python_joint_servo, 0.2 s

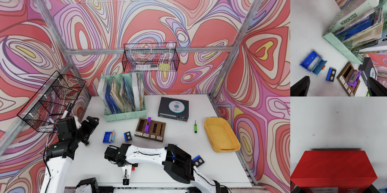R joints 74 132 105 -60 13 -105, 162 128 28, 24 1 -97, 1 100 2, 66. L joints 12 50 52 -41 14 -46, 280 319 243, 79 -9 -61, 45 -59 67, 89. Camera -89 3 843, 70 3 -71, 1 -100 -3
right.servo_j([1.292, 2.295, 1.836, -1.049, 0.224, -1.837])
right.gripper.move(0.066)
left.servo_j([0.202, 0.874, 0.909, -0.719, 0.251, -0.805])
left.gripper.move(0.089)

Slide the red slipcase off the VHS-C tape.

right.servo_j([1.292, 2.295, 1.830, -1.048, 0.226, -1.837])
right.gripper.move(0.024)
